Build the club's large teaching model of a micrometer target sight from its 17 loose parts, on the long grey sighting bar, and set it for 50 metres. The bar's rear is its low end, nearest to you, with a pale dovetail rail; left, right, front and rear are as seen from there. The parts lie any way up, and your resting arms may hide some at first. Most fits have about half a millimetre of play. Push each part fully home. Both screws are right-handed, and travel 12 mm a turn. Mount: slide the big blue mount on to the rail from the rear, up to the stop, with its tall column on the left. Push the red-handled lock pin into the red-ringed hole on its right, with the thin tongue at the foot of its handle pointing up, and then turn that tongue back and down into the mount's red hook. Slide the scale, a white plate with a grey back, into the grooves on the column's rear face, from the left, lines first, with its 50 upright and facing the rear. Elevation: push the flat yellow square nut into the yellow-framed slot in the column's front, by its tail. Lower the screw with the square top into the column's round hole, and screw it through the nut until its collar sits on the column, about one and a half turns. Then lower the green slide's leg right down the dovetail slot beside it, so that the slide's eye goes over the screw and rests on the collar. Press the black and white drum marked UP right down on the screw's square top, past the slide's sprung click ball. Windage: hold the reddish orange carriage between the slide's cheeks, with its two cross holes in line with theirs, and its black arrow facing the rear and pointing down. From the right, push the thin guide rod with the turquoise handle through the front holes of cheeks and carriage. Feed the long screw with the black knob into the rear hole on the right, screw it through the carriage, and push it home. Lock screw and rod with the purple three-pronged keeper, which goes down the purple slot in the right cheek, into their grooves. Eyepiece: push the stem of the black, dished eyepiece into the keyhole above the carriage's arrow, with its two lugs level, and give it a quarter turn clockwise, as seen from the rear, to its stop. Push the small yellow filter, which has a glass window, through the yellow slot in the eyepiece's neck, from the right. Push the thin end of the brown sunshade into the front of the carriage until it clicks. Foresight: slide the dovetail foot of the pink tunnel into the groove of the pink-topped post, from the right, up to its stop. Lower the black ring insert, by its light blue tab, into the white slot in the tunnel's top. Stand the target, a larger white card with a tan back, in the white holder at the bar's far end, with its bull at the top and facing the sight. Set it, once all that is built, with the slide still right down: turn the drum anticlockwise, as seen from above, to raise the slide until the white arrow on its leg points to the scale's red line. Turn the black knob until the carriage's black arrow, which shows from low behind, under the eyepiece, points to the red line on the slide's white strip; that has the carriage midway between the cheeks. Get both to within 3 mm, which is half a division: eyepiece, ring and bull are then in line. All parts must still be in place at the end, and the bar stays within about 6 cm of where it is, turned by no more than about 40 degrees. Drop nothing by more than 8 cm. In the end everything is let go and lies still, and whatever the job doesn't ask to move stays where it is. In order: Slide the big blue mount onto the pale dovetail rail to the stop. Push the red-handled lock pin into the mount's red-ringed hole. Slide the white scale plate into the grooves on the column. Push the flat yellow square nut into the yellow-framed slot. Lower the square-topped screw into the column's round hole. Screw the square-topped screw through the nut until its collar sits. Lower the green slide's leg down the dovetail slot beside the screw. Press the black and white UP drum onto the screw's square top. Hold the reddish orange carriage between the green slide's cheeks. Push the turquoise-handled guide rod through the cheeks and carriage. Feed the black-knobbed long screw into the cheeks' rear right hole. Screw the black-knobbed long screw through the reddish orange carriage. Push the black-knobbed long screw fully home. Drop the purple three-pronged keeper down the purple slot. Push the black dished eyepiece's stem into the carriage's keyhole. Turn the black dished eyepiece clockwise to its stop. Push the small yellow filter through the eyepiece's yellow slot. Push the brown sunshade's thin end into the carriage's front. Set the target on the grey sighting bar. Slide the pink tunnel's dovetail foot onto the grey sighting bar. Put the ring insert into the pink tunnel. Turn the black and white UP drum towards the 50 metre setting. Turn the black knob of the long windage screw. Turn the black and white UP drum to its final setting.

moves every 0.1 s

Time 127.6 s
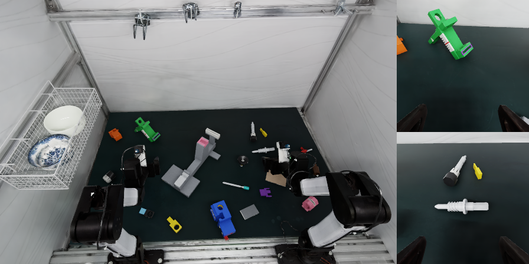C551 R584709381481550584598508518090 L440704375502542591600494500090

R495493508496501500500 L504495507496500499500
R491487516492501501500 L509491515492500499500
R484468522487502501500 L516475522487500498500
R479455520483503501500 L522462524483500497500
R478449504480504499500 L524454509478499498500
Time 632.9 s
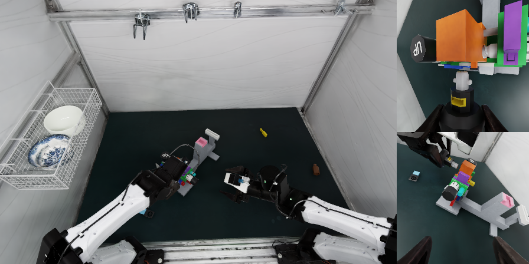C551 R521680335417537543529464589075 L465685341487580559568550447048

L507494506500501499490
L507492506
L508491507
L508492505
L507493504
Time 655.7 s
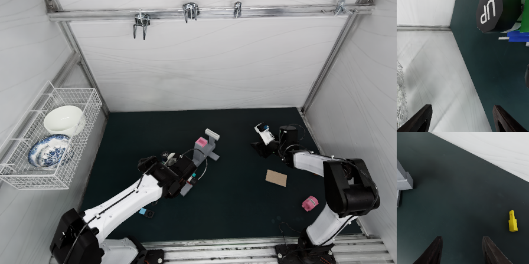C551 R567698397455555570580490559048 L447671345439549562536587466077

R527508520498507504500 L487487497493499489500
R526510517498506504500 L494493495494500487500
R527511518498506504500 L497499493494499484500
R535513522498508505500 L496499492495498481500
R529509518498507504500 L498497493498498483500
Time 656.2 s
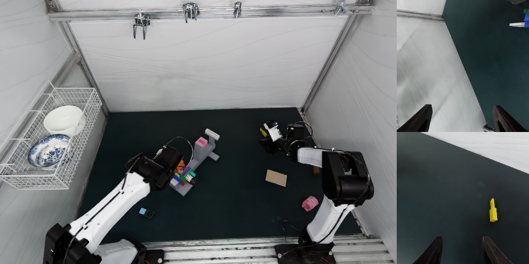C551 R580704404462557573586495550048 L441669343441559555548580465077

R527511517498506504500 L505498492500498482500
R526513518498506504500 L509502492500498481500
R531517521498507504500 L509503492501496479500
R529521520498507504500 L511504491503493475500
R522520521498505504500 L515504490505491472500
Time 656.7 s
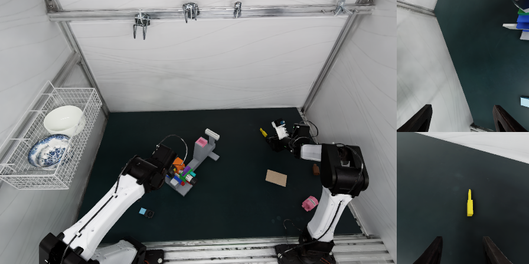C551 R590710410467559574591499542048 L441671341448568552562572469077

R511511516500503503500 L520505490506490470500
R505504511 L524505489506489469500
R503500505 L525504490506488469500
R503499504 L526502490506488470500
R503500504 L526499491506489470500
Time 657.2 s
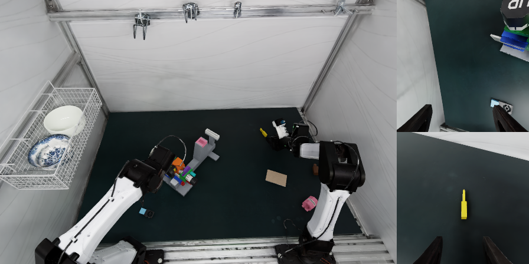C551 R591712413467558574591500540048 L445674338458576550581556483077

R503501503 L527496492506489471500
R503501503 L526492493506489472500
R503501502 L528489495506490472500
R502501501 L527485495506490472500
L527483495506490472500
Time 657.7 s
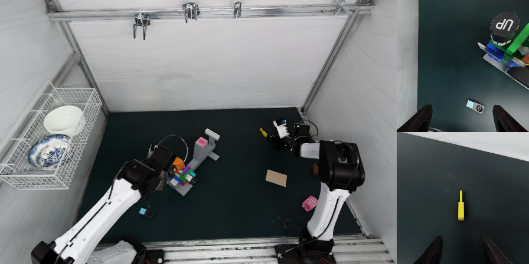C551 R592712413467558575592500540048 L451673337470580551594535500077

L527478495506491472500
L527476496506491472500
L522480496505494477500
L520480495504495479500
L517481495503497481500
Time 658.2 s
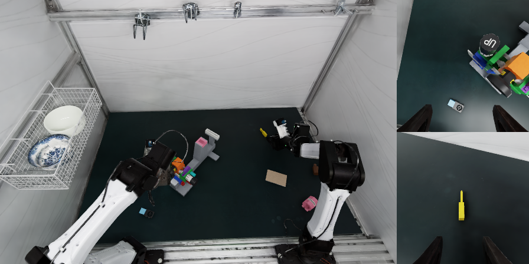C551 R592712413467557575592501540048 L457668337482581555598512514077

L517480496504498482500
L516481496503498483500
L514483496503499485500
L514482496503499485500
L512482496503500486500
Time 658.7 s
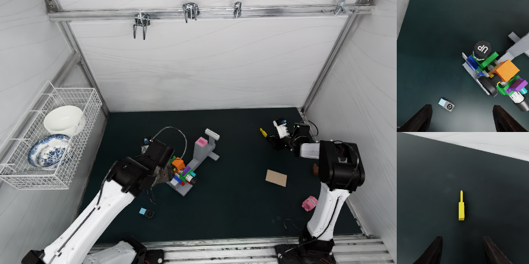C551 R592712413467557575592501540048 L459664337488581558598501519077

L511481495503500485500
L510483495502500487500
L510487495501501489500
L509490496501502491500
L509492496501502492500
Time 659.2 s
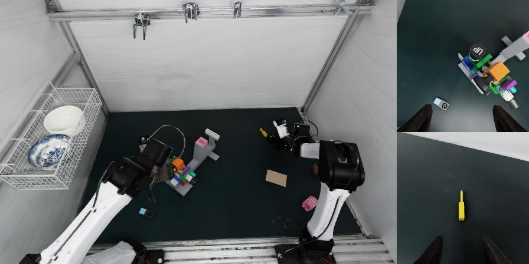C551 R592712413467557575592501540048 L460662337492580559598495520077

L508492496501502493500
L508492497501502493500
L507492497501502494500
L505493498501502495500
L503497499
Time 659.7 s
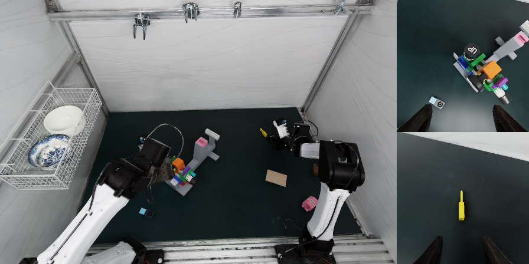C551 R592712414467557575592501540048 L462659336498580560598489519077

hold
hold
hold
hold
R496504506
R493508511500499500500
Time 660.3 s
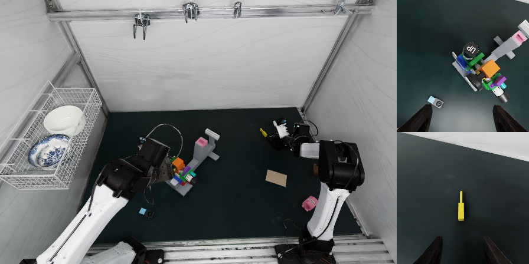C551 R592712414467557575592501540048 L462659336499580560597487519077

R491510513
R491509512
R490506510
R491503510
R493503510
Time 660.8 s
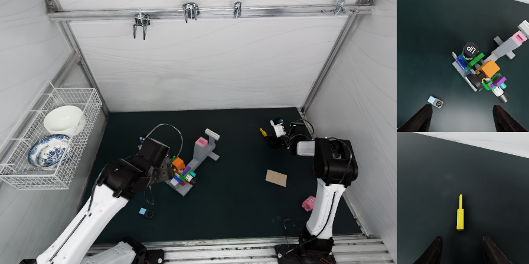C551 R591716418466558574591501541048 L462659336499580560597487519077

R494503508
R494504507
R494504507
R494503507
R495502505
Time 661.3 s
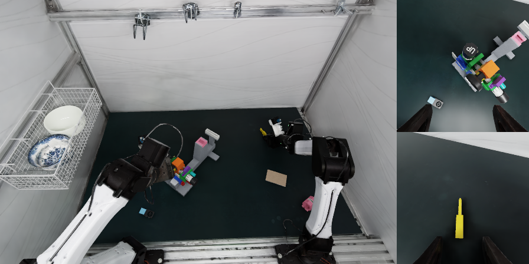C551 R590718421466558574591501541048 L462659336499580560597487519077

R496501503
R496500502
R496500502
R496500502
R497500501
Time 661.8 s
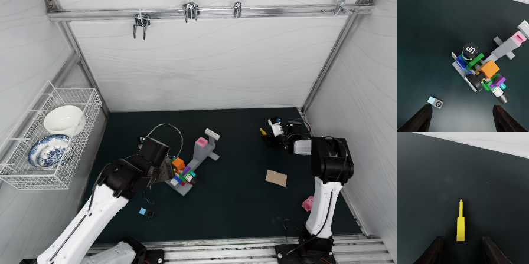C551 R589718421466557574591501541048 L462659336499580560597487519077

hold
hold
hold
R500501500500500500460
R500501500500500500460
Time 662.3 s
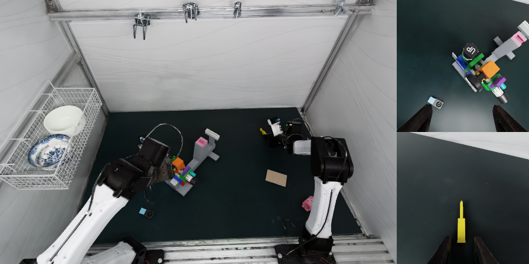C551 R589718421467557575592500540028 L462659336499580560597488519077

R500500500500500500472
R500500499500500500491
R500500499499500500492
R500500499499500500492
R500500499500500500492
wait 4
R501489498 L493498500502499503500
R503477496 L487495501505499506500
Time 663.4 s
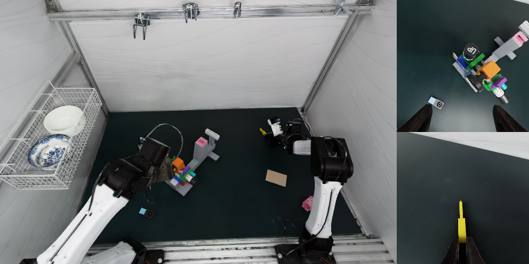C551 R589718421467557575592501540008 L461660336497580560598489519077

R498464493 L479491501508498510500
R492451491501499500492 L474487501511498512500
R489444492 L473486501512498512500
R479448491502498500492 L472486501511497512500
R472457488500497500492 L473486501511497513500
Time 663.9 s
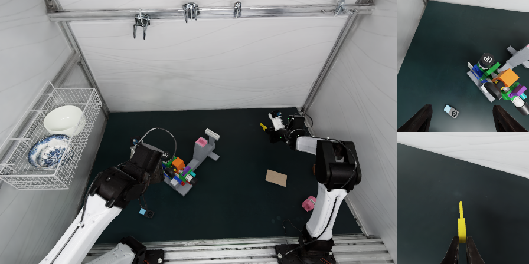C551 R585704419466556575591500542008 L452657336485572568598501521077

R468461487499497500493 L473485501511496514500
R478470490 L481488501508498510500
R479468490501499500493 L480487499508497510500
R478466488501499500493 L479487498508496510500
R472461485 L476487497508496512500
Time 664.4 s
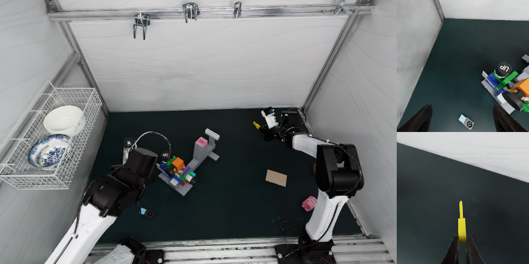C551 R575697415463558573589501545008 L445654336474563573596511525077

R477465488 L482489498507497509500
R478467486502499501493 L486490499506497507500
R479470483501499500493 L489491499505498506500
R474468479 L489491498504497506500
R478473482 L491493498503498504500
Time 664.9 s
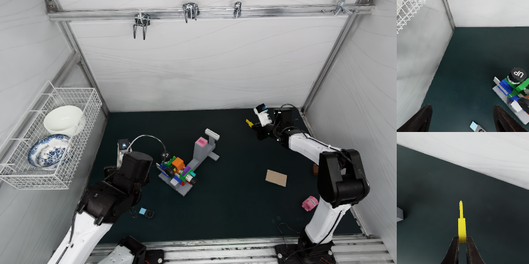C551 R562686409460557572587500549008 L439651334465556575594519529077

R478474480501498500493 L494494499503499502500
R480477477 L497495499
R476477473499499500493 L499496500
R480480477 L499496500
R481481475499498500493 L500496500
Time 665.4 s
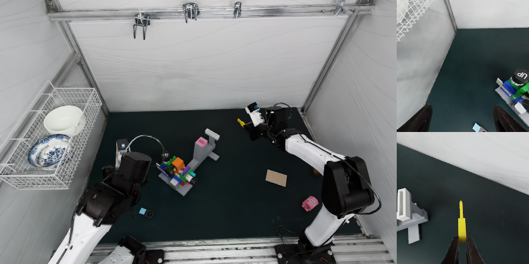C551 R551678402457556571585500552008 L438650334464554576593521530077

R483484472 L500497500
R478482467498499500493 L500498500
R482484472
R484484472499499500493
R485487470499499499493
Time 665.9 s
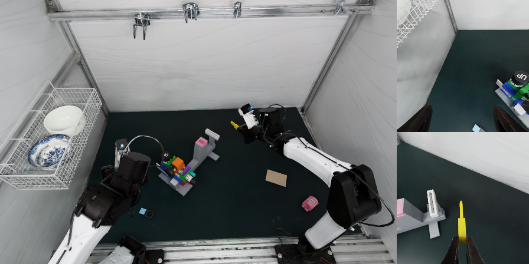C551 R542673394454556569583500555008 L438650334464553576593520530077

R481487464498499499493
R485488471
R488487471499499500493
R489490469499500500493
R485490463499499499493
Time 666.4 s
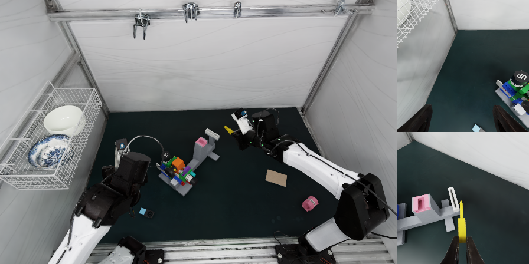C551 R533669382452557566581500559008 L438650334464553576593520530077

R487490469
R489490470500499500493
R492493468499500499493
R488494461499499499493
R491493469
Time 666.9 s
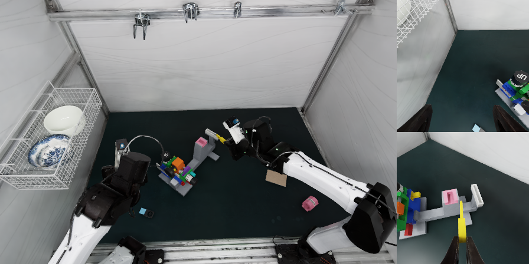C551 R525666370448558563578501563008 L438650334464553576593520530077

R492494470500499500493
R493497469500500499493
R489499461499499499493
R492497469
R494498472500499499493
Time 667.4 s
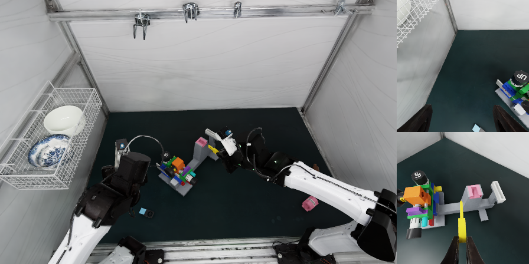C551 R517665356444558559573501568008 L438650334464553576593520530077

R493501471500500499493
R488504463500498498493
R492502471
R493503476501500499493
R491506477501500500493
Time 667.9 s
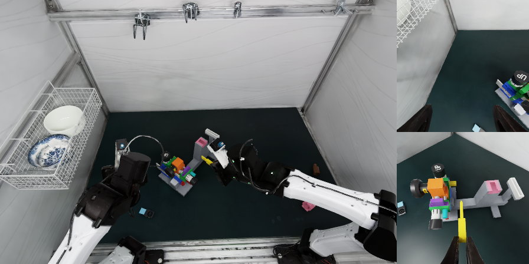C551 R511667344442560556570500572008 L438650334464553576593520530077

R486508472501499499493
R480510473501497500493
R477510479502499501493
R476515488502500500493
R476517492
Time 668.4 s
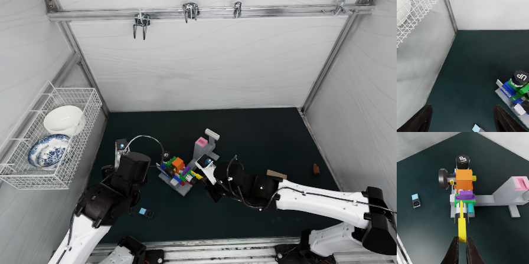C551 R502671333440561552565499576008 L438650334464553576593520530077

R480514499502501501493
R482508502503501502493
R482505505503501503493
R481505507503501503493
R486500506502501503493
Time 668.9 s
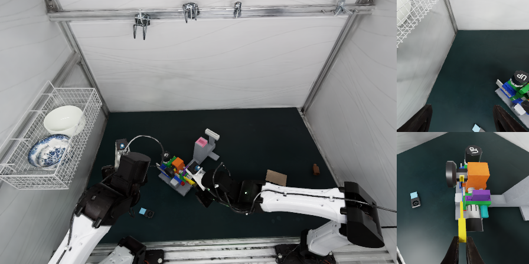C551 R494681332441563551564497577008 L438650334464553576593520530077

R488497509502501503493
R488491510503501504493
R487492512503501504493
R490494511503501504493
R492494511502501503493
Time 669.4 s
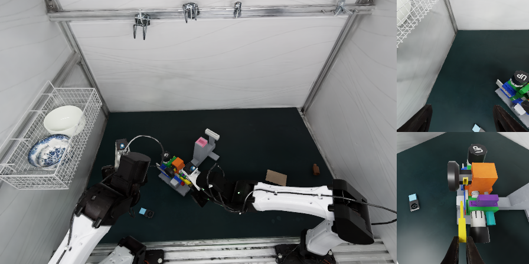C551 R491683333441562551564497577008 L438650334464553576593520530077

R492493511502501503493
R492493512502501503493
R493494513502501503493
R495494512502501503493
R496492510502501503493
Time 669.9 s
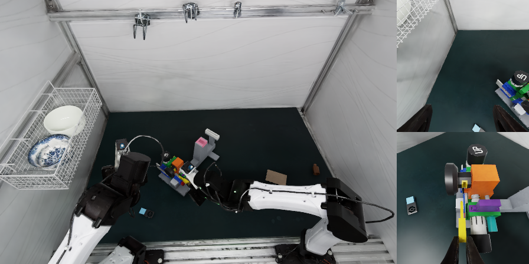C551 R489684335441562552564497576008 L438650334464553576593520530077

R496491508502500503493
R496490507502500503493
R497490507502500502493
R497491507
R498492505
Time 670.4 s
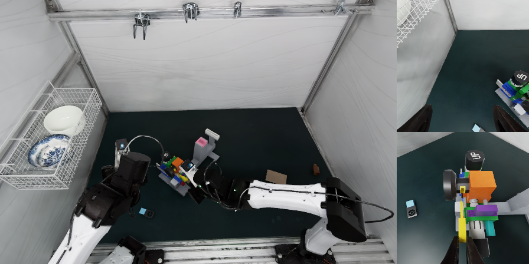C551 R488682337440560553565498576008 L438650334464553576593520530077

R499496503
hold
hold
hold
hold
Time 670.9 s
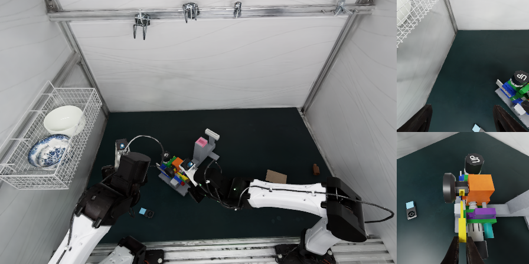C551 R488682337440560553565497576008 L438650334464553576593520530077

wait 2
R498500501
R497500502
R496500503
R497501504500501500493
R497501503
R498501503
